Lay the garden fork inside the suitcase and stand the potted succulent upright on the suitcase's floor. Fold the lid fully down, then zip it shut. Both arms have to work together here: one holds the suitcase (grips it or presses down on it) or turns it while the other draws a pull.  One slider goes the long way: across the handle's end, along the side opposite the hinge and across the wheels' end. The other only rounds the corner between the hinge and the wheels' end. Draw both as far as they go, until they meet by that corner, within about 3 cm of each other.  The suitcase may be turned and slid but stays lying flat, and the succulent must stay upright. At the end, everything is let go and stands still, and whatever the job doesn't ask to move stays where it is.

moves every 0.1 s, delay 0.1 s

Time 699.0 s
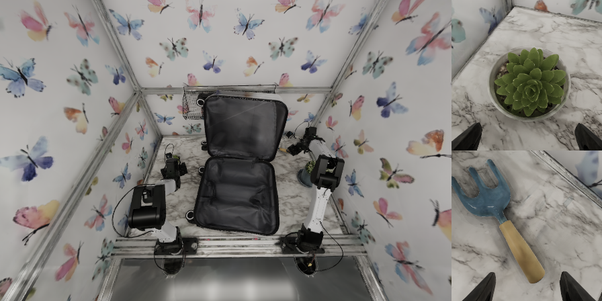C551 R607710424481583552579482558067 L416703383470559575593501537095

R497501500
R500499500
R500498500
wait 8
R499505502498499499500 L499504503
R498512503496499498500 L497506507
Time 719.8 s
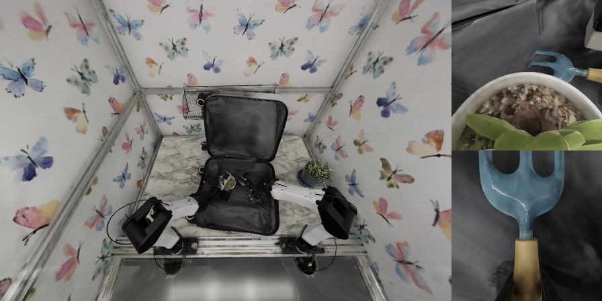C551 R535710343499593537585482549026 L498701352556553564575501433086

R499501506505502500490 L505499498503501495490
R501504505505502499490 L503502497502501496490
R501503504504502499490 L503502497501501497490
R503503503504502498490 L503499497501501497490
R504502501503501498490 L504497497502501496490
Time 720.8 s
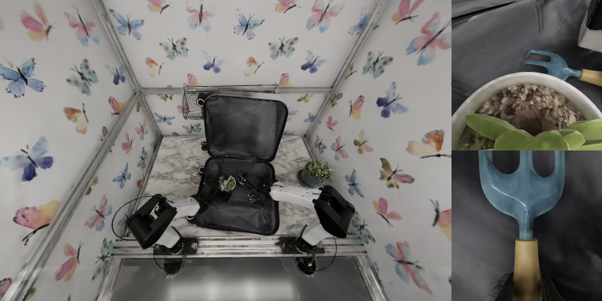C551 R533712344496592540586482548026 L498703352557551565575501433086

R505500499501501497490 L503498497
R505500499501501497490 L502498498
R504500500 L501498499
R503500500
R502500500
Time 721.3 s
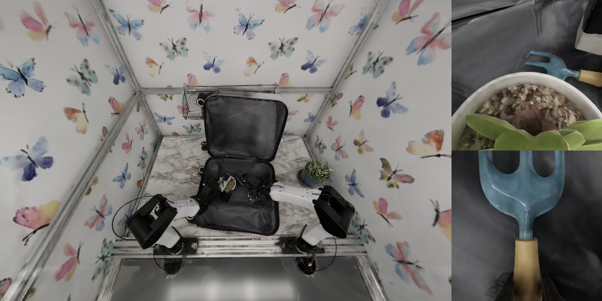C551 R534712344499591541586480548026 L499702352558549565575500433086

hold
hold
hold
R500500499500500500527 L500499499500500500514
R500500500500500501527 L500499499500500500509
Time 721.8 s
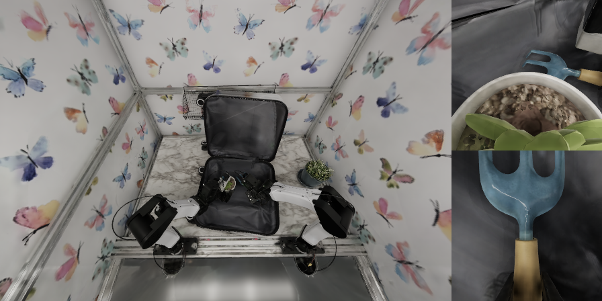C551 R535712344500591541586479547029 L499702351558549565575500433086

R499499500500500501519 L500499499500500500508
R497500500
R497500500 L499503499
R497500500 L499503499
R497500500 L499504499
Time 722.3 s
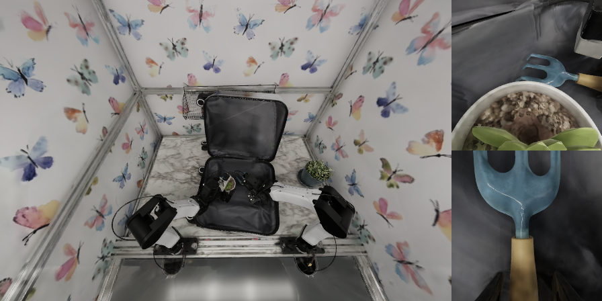C551 R535712344501591542586478547051 L499701352559548565574500433094

R497500500 L499504499
R497500500 L499503499
R497500500 L499503499
L499502499
hold
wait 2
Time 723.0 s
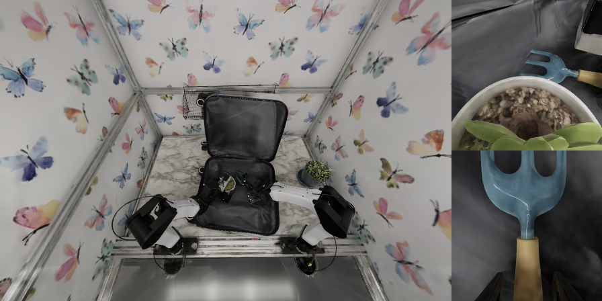C551 R534712344499591541586480547051 L499702351558550565574500433094

R501494500 L498495498
R501489498 L495491495
R501475495 L488481487
R502460491 L481475480
R501446497502500503500 L479471480498500500500
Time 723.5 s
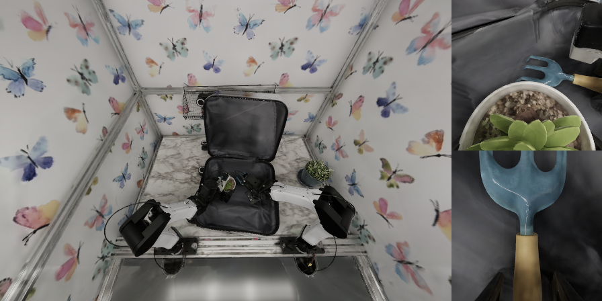C551 R535710342500592539585479548051 L497694349559546566574500433094

R500439505503501507500 L480472485496499500500
R507442517502501512500 L487473500494499499500
R512447526500500515500 L492466515493498496500
R519450532499499518494 L495456526494499492500
R518449533500496520494 L497450528495500490500
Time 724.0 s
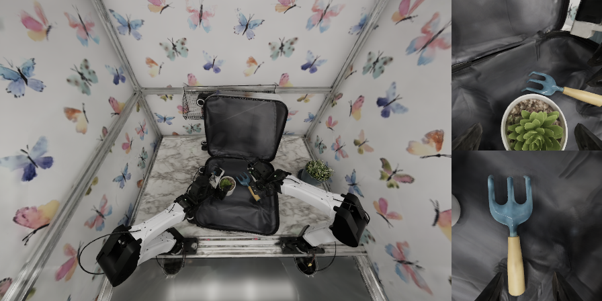C551 R538691351488591540590493543050 L492676350561541568576495435094

R516454527500493520488 L496457525494502491500
R513458521501492519492 L496465522494503493500
R508464515502491517500 L496474517493504494500
R507465512503491517492 L494477518493505495484
R508465513503492518492 L492475520492506495484
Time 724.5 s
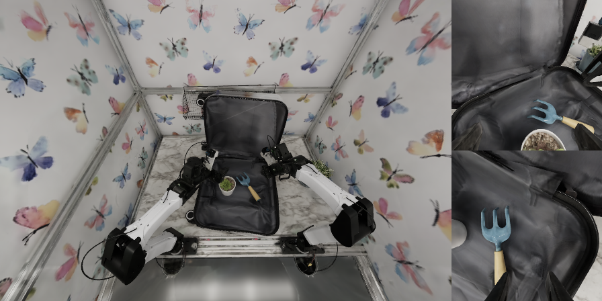C551 R548680362468587538590514542035 L488658360565536567575484436087

R509466514504493518495 L490474522493506495491
R510466516504493518492 L488476524492508494483
R509468516504493518493 L486481525490509494483
R507471515504493517500 L486487524489510494490
R508471516505494517493 L485492525489511493481
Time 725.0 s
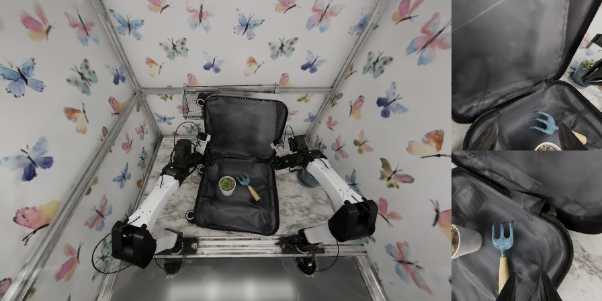C551 R555672369452578540585531542024 L482647371569535563572474436062

R509469516506494518493 L484496526489513492482
R508468516506494517500 L484499526490513492490
R509468516507494517493 L483502527490513491481
R509468516507494517493 L483503527491513490481
R509469515507495517500 L482503529491513489490
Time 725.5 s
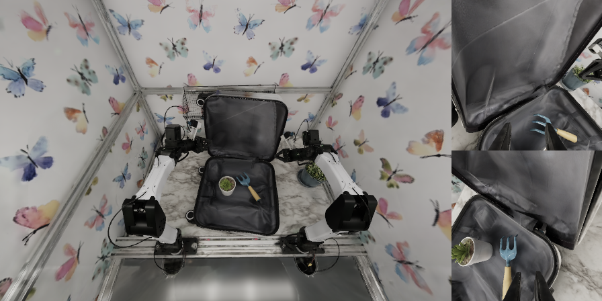C551 R562665377437565542577547544012 L472644386579534551562457434026

R510468517508495518500 L481505531492512488484
R512467519508495518500 L482506532492511487484
R511467519509495517500 L484507528493510487491
R511467521509494517495 L485506531493510487500
R510467520509494517495 L485505533493509486500
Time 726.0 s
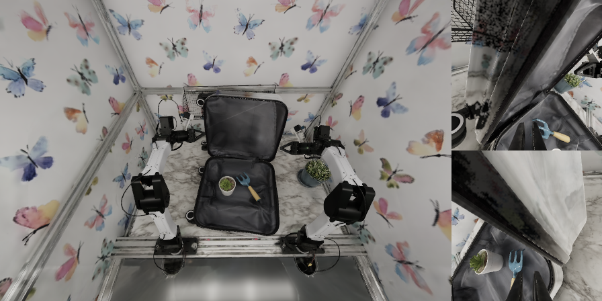C551 R569659385426550545567559545010 L465646399586528543550445434010

R510468520510494516500 L486504534493508486500
R510470521509493517496 L489504535492508486491
R510470523509493517500 L492501536493508487491
R509471524508493516500 L494498535494507488500
R505477514507494512500 L495501523495506490500
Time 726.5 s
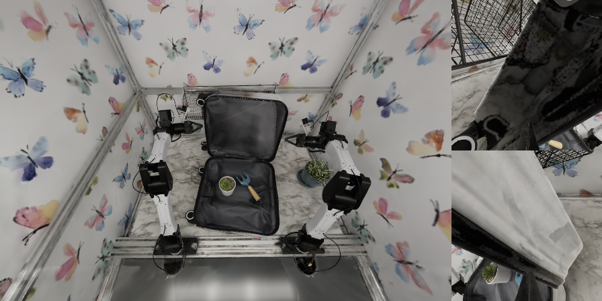C551 R575652395417533545554567551000 L461645415592517535537434434000

R501479513506494511500 L496503514495505492500
R499479513506493510500 L497503511496504494500
R500480516506493510500 L496502511498503496500
R501484514505494509500 L496504511498503497500
R500487510503495508500 L497507509498502497500
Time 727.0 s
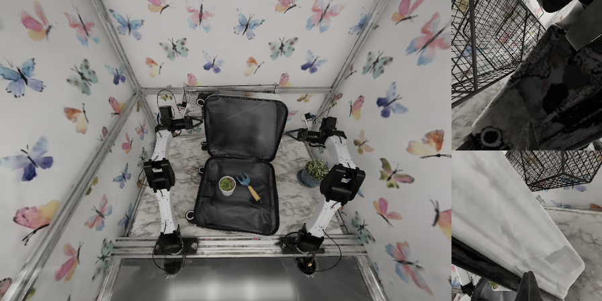C551 R577649402411521542543571556000 L461643420594511531530430435000

R500486508503495507500 L497510508497502497500
R499485507504495506500 L497513506496502498500
R498487507504495506500 L497514506497502498500
R498489506502495506500 L497515505498502499500
R498490506502496505500 L497515504498502499500
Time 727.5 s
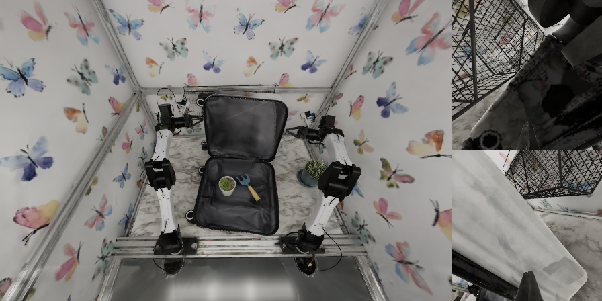C551 R578648406409514539536573558000 L461641421595510530528429435000

R499490504503497504500 L497515504
R498491500502497503500 L497515504
R498491499503498502500 L497513504
R498492499502498502500 L497507503
R499493499502498501500 L497500501
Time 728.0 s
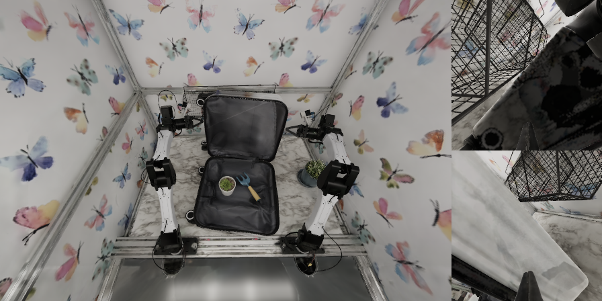C551 R578647408408512538534573559000 L461646422595510529526427437000

R498493498502498501500 L498496499
R498494498 L498496499
R499497498
R499498499
R499498499
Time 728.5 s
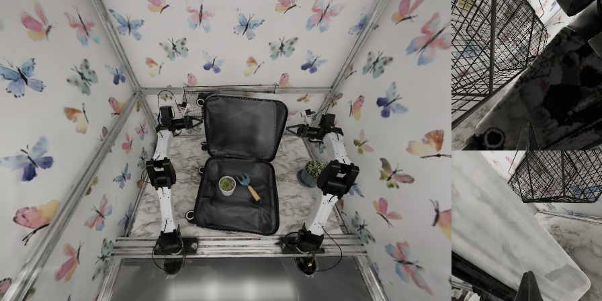C551 R578646407407510536532573560000 L461645422595510528526428436000

hold
hold
hold
hold
hold
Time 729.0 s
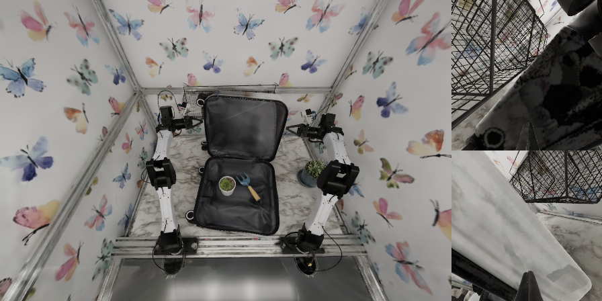C551 R578645407407510536532572561000 L461645422595510528526428436000

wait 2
R495500500 L505498498
R490498500 L510497496500501500500
R484497499500499500500 L515495494
R482493497 L519492492500502500500
R483484495 L520488491
R490481494504501498500 L517484492502502501500
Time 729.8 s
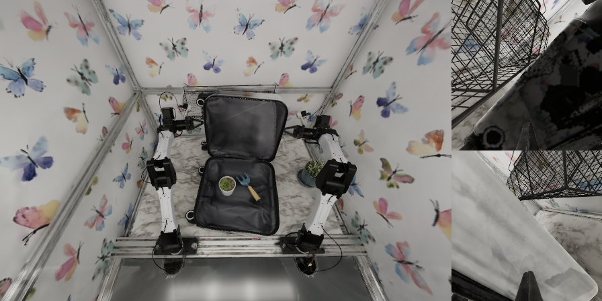C551 R573649408406510533529575559000 L462648422596510527525426438000

R493480495504502497500 L514484493
R493484497503502497500 L512486494
R492487498503502497500 L512490495502501501500
R492487498503502497500 L511491496
R492487498503503498500 L512490496
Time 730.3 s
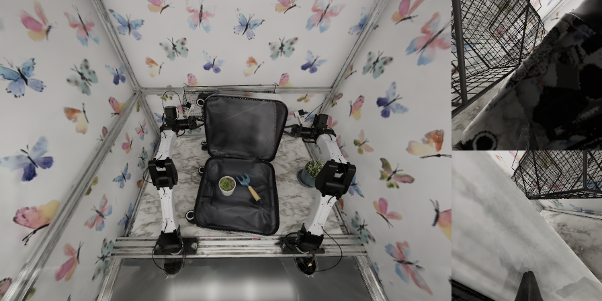C551 R569647408406509532528575560000 L466646421596510525524426437000

R491488497503503498500 L514491496
R491488496503503498500 L512491496
R491487497503502498500 L510491496
R491487496503501498500 L510491496
R492487496503501498500 L510491495
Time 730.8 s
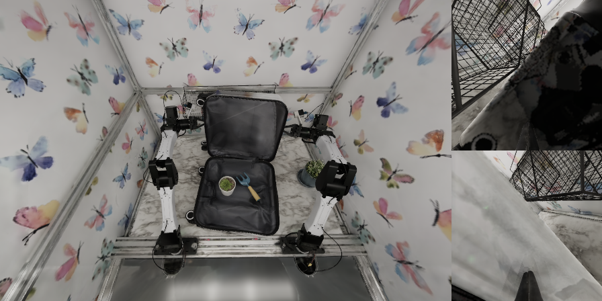C551 R569647409406509534529575559000 L467646421596510525524427436000

R492488495503501498500 L510491495
R492488495503501498500 L510491495
R492489495503500498500 L509491495
R492489495503499499500 L509491495
R492492495502498500500 L509492495501503499500
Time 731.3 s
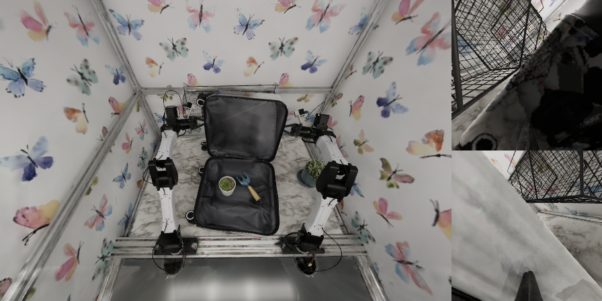C551 R569646409408511537533574559000 L467645421596511527526427437000

R493494495502497500500 L508494494501503499500
R493495495501497501500 L508495494501504499500
R493496495501496501500 L508495494501504499500
R494497495501496501500 L507496494501504499500
R494496495501496501500 L507495494501504499500
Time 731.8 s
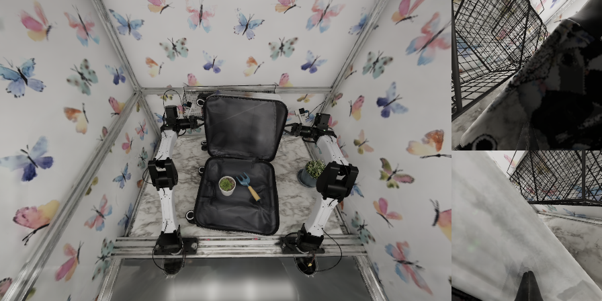C551 R569645409408512538534572560000 L467645422595511528527427437000

R494496496500497501500 L507496495501504499500
R494497496500497502500 L507496495501504499500
R494497496500497502500 L506496495501503499500
R494497496500497502500 L506496495501503499500
R494497496500497502500 L506496495501504499500
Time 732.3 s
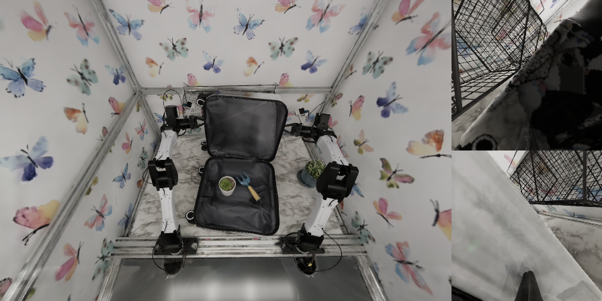C551 R569645409408512538534572560000 L467645422595511528527427437000

R494497496500496502500 L506496495501504499500
R494497496500496501500 L506496495501503499500
R494497496500496501500 L506496495501503499500
R494497496500496502500 L506496495501503499500
R494497496500496502500 L506496495501503500500
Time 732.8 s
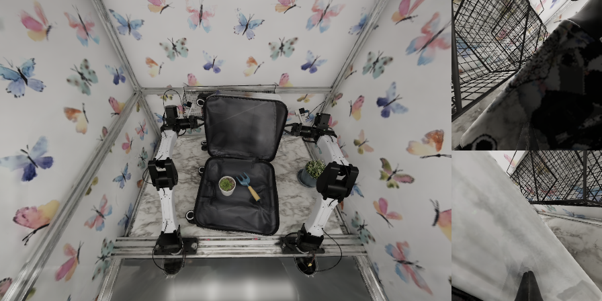C551 R569645408409513538535572560000 L467645422595511528527427437000

R494497496500496502500 L506497495501503500500
R492497496500496502500 L508496494501504500500
R490497497500496502500 L510496494501504499500
R489496495500496502500 L509495491501505499500
R489496493500496502500 L509495488501506500500
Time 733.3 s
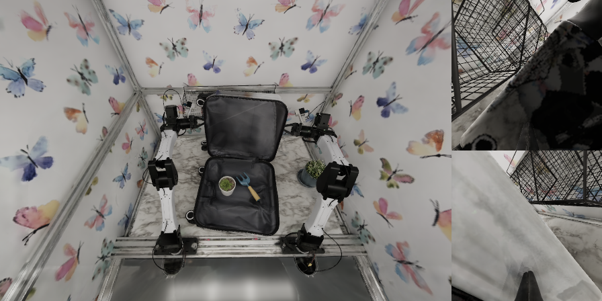C551 R569645409409513538535572560000 L467645422595511528527427438000

R488494488500496502500 L508493484501506500500
R488493484500496501500 L508492480501506500500
R487492481499496501500 L508491477500507499500
R487491479498495502500 L507491474500508499500
R487492477498495502500 L507491473499508499500
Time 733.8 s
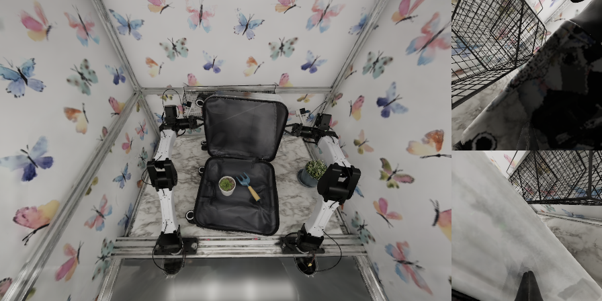C551 R569643406409513540537571560000 L467643419595513528529428436000

R487493477498494502500 L507492472499509499500
R486493475498494502500 L507492470498509499500
R486494474498493502500 L507493469498509498500
R486495472498493502500 L507493466497509498500
R486495470497493503500 L506494464497509497500
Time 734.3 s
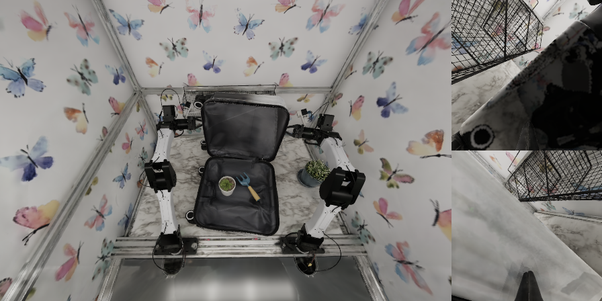C551 R568640400410516541539570560000 L466641413595516527530431435000

R485496466497493503500 L506495461496510497500
R485497464496494503500 L506496458496510497500
R485499460496494503500 L506498454495510497500
R484501458495493503500 L505500451494510497500
R484504457494493503500 L505503449493510496500
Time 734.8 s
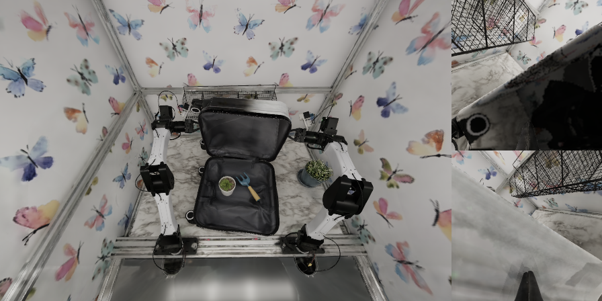C551 R567638389411517542541567561000 L465638402595519524531434431000

R484506457493493503500 L505506450492510496500
R484510457493493503500 L505509449490508496500
R484512456493493503500 L505511449489507495500
R484515456492493503500 L505514450489505496500
R485518458492494503500 L505516453489504497500
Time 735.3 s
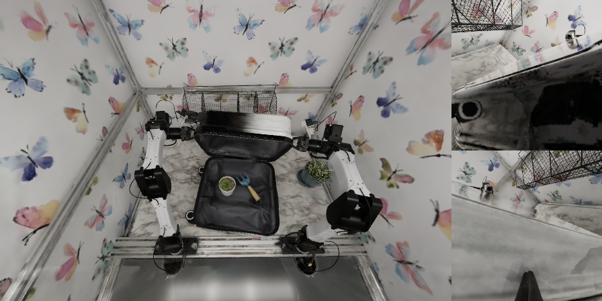C551 R565638375411520541543566562000 L464638389596520520529437428000

R485521460491494503500 L505519456488504497500
R485522461491494503500 L505520457488504497500
R486525463490494504500 L505523458488504498500
R486527463490494504500 L505526458487503498500
R486530463489494504500 L505528459487503499500
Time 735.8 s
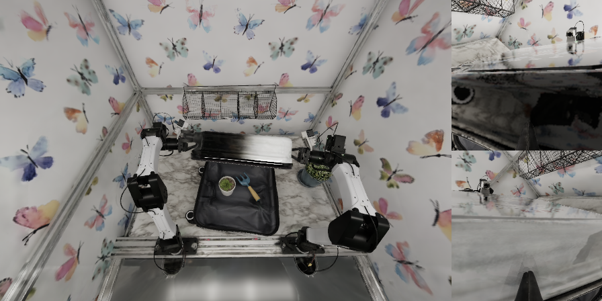C551 R563642360412523542546562563000 L462642373596521519529438427000

R486532464489494504500 L505530461487503499500
R487534466488494504500 L506532462486503500500
R487536467487494505500 L505535463486503500500
R487539468487494505500 L505537464486503501500
R488540469487495505500 L506538465486504501500
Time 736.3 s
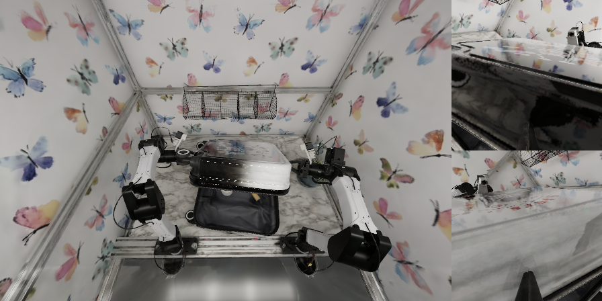C551 R562650349412525541547560564000 L460650362595522520530438427000

R500500500500500500500 L500500500500500500500
R500500500 L500500500500500500500
R502500505 L499496505
R509505508496504501500 L491504505494496500500
R512508511494505500500 L485508508492494501500
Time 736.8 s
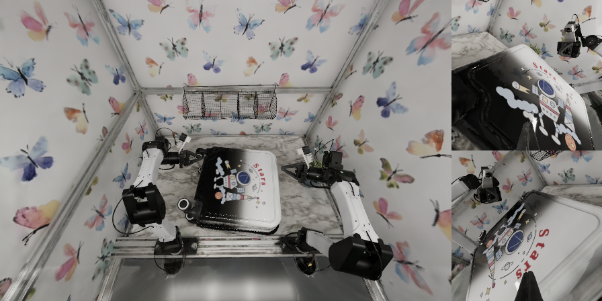C551 R558648345410524537544557569000 L466647360597521515525444421000

R512509511494505500500 L483510508492494501500
R513509511494505500500 L483511507492494501500
R513509511494505500500 L483511507492494501500
R513509511494505500500 L483511507492494501500
R511507509495505500500 L485511506493495501500
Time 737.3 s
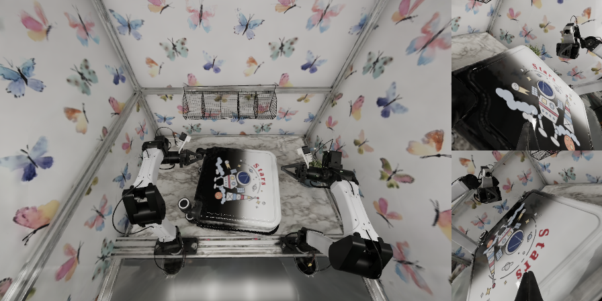C551 R559649346410525537544560567000 L465647360596520517526443422000

R508504506498504499500 L489511505493497501500
R504501503 L494510503494499501500
R503501502 L497509502496500502500
R502501502 L499506500
R501501501 L499502500
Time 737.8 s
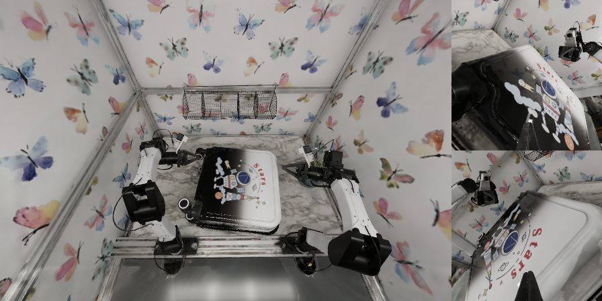C551 R560650347411525539546561565000 L462649361596522518528438427000

hold
hold
hold
hold
hold
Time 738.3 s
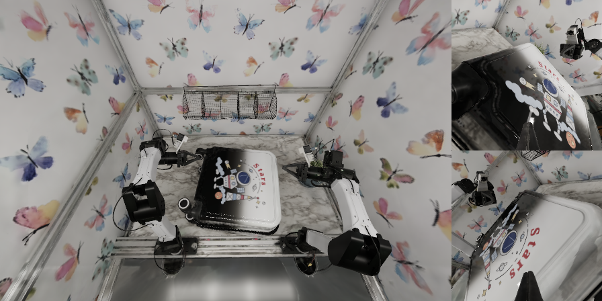C551 R561650348412526539547561564000 L462650361596523518529439426000

R500500503501499498500 L497502503502499501500
R500501506502498496500 L493505505503498502500
R501503514504496491500 L485512511508497505514
R501507519504495486500 L478518515511496508513
R501510522505493482500 L474523519514496511535
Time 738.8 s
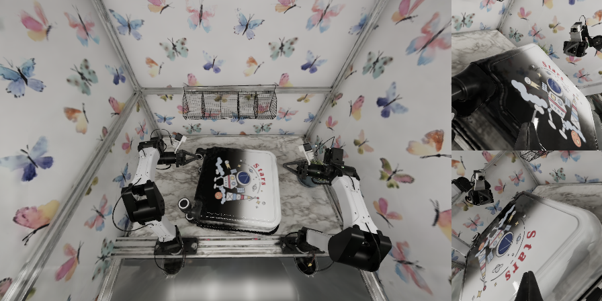C551 R561649352413531539550555567000 L458651364594525523533445424013

R503512521505493480500 L473526521515496512525
R506513519505492480500 L473527522516497513540
R508514517504492480500 L473528522516498514528
R509515515504492480500 L474529523516499514538
R509515513503492481500 L477527522515500514524
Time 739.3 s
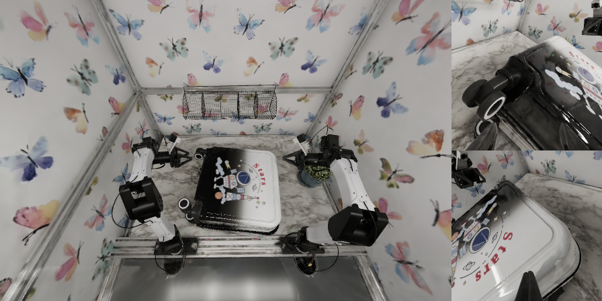C551 R564651362420548536556536575000 L447659371588534533545465418075

R507513508502493485500 L483521517512500512513
R506512506501493488500 L487516516511500510507
R505512504500493490500 L490512514510500509507
R504511505499493491500 L490512514509500508500
R503510504499494492500 L491512513507499507500
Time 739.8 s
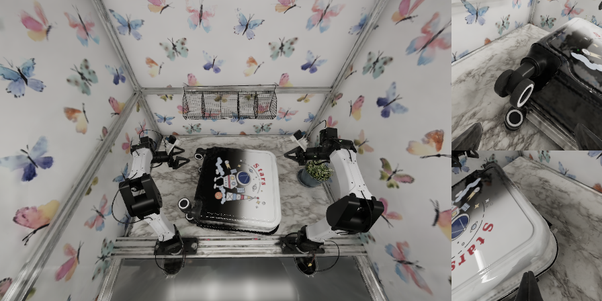C551 R568653367426558535556523580000 L442665376583540538548481414094

R502510502499495493500 L492511511506499506500
R500509500498495495500 L494509509504499504500
R500508501498495495500 L495510508503499504500
R501508503498495496500 L495511509503499503500
R501509503498495495500 L495511509503499504500
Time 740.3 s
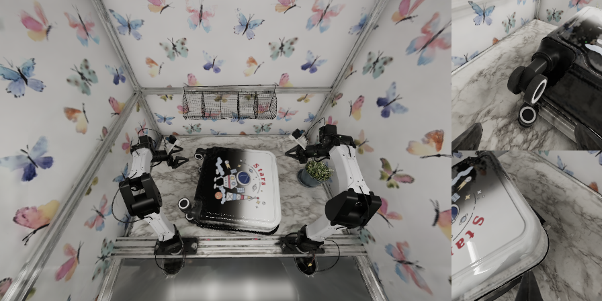C551 R570654369430563534554517582000 L440666379581543541550489414094

R499509500498496497500 L496510507502500502500
R498508498497497498500 L498509504
R497507497497497499500 L499507502
R497506496497497500500 L499505502
R496506497497497500500 L500505502
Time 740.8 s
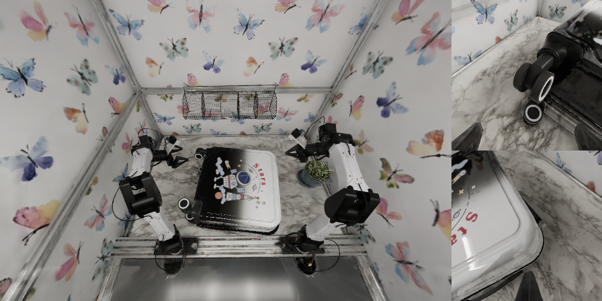C551 R571654371432565533553514583000 L439668381580544542550492414094

R496506497497498501500 L500505502
R497505498497498501500 L500504501
R498503498 L500504500
R499502499 L500504500
L500502500
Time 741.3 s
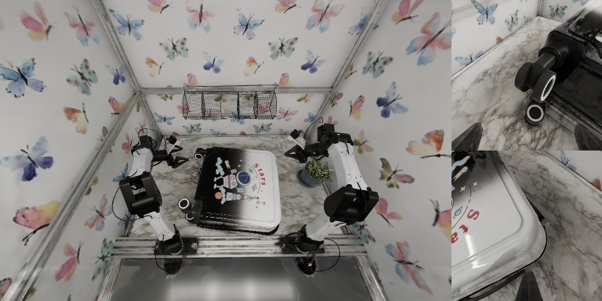C551 R570656370431566530552516584000 L438669381579544542550493413094

L500501499
R499498500
hold
hold
hold
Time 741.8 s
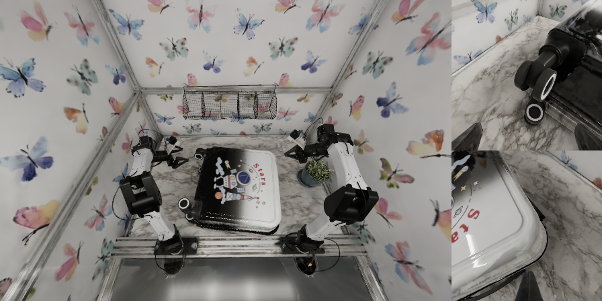C551 R570656370431566530552516584000 L438670381580544542550492414094

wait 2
L507500501501500501500
L514502501502501501500
L528505503503503502500
L538502505506505503500
L533494505507504504500
L527493509508502504500
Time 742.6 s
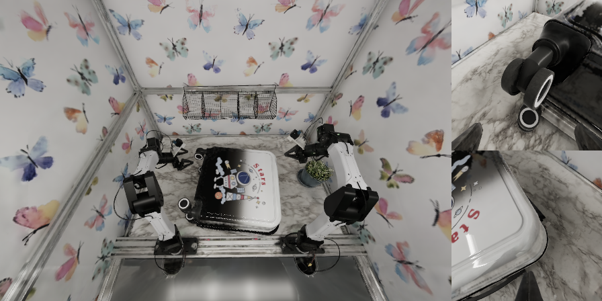C551 R570656370431566530552516584000 L448675381581545537545491411094

L521493511507501503500
L517496510506500502500
L517497510505500502500
L515497509504499501500
L513496509504499501500
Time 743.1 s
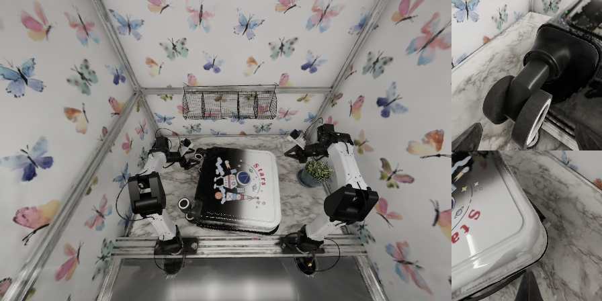C551 R570656370430565530551516584000 L454677383581545537544494411094

L511496508504499501500
L510495508504499501500
L508495506504499501500
L508496506504500501500
L509496506503500501500
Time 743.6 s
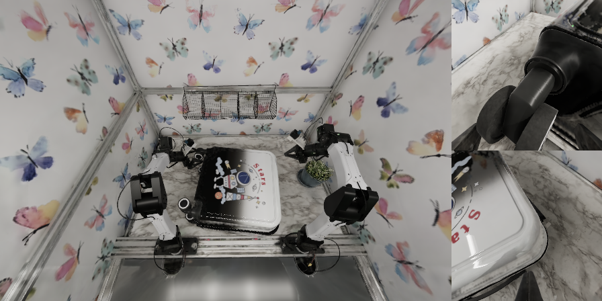C551 R570656370430565530551516584000 L457678385581545538545495411094

L510497506503500501500
L509497505503500501460
L508497503502501501460
L507497502502501501460
L508496500501501499460
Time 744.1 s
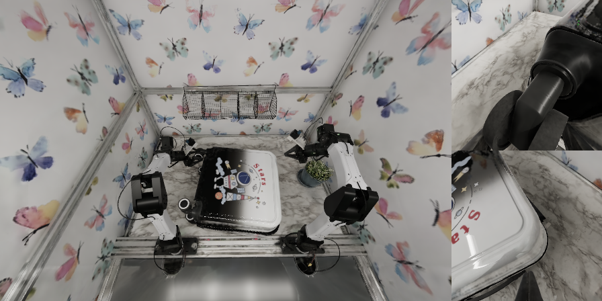C551 R570656370430565530551516584000 L458678387579546540546498411070

L508496500501501499460
L508496500501501499460
L508496500
L507496500
L506497500
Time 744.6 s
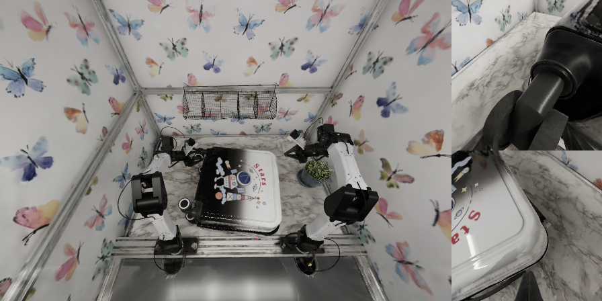C551 R570656370430565530551516584000 L458678387580545541546498411070

L504497499
L502497499
L501497499
L500497499
L500497499
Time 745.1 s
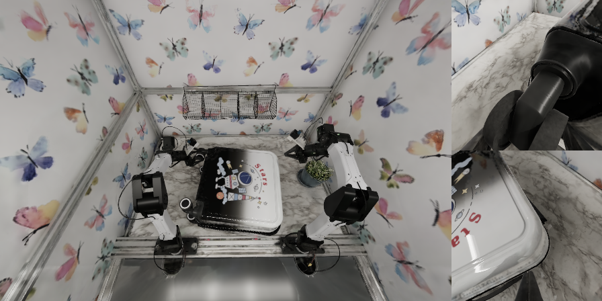C551 R570656370430565530551516584000 L459678387580545540546498411070

L500497499
L500497499
L500497499
L501497499
L500497499
L500497499
L500497499
L500497502500501500490
L500498505500502500490
L499497515501504499490
L498497524502507498490
L497497537504510497490
L493497545507510497490
L489498547509509498460
